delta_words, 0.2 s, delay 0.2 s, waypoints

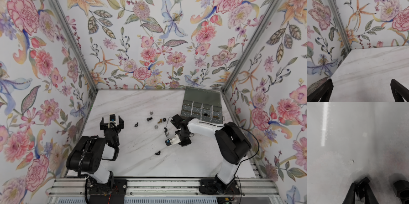R 183 873 377, 2 100 0, -31 0 95, 15. L -272 747 488, -29 5 96, 94 23 27, 95. Camera 890, 0 77 64, 100 0 0

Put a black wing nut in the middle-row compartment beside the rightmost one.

R right 7 up 41 away 5 tipaway 0 close 15 L right 0
